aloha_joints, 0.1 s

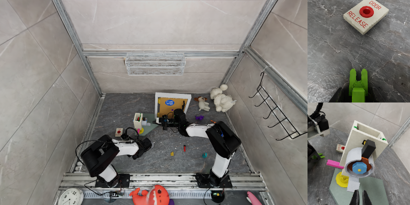R joints 34 107 51 38 -45 -36, 326 55 155, 17 96 -22, 92 -7 39, 7. L joints -48 90 31 -33 -45 -93, 217 241 18, 50 50 -71, 71 -71 0, 35. Camera -120 63 901, 64 0 -77, 0 -100 0
[-0.835, 1.576, 0.537, -0.575, -0.793, -1.630, 0.38, 0.597, 1.859, 0.893, 0.660, -0.780, -0.629, 0.07]

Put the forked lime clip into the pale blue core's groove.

[-0.832, 1.577, 0.535, -0.558, -0.798, -1.623, 0.36, 0.597, 1.859, 0.893, 0.660, -0.780, -0.629, 0.06]
